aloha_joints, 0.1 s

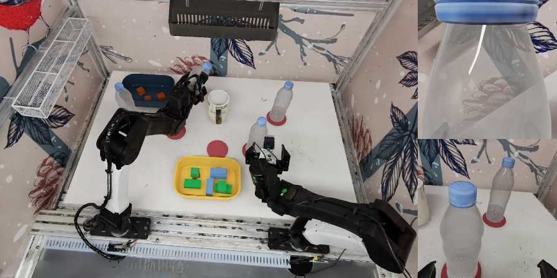R joints 55 58 19 17 61 12, 268 -185 180, 97 -15 -20, -12 -98 15, 90. L joints -26 116 67 46 -16 32, 543 95 204, 98 -17 -6, -18 -83 -54, 63. Camera -192 -7 946, 53 3 -85, 7 -100 1
[-0.451, 2.023, 1.177, 0.807, -0.271, 0.561, 0.70, 0.960, 1.016, 0.325, 0.297, 1.063, 0.204, 0.99]

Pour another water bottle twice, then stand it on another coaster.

[-0.457, 2.029, 1.180, 0.817, -0.290, 1.209, 0.24, 0.960, 1.016, 0.325, 0.297, 1.063, 0.204, 1.00]
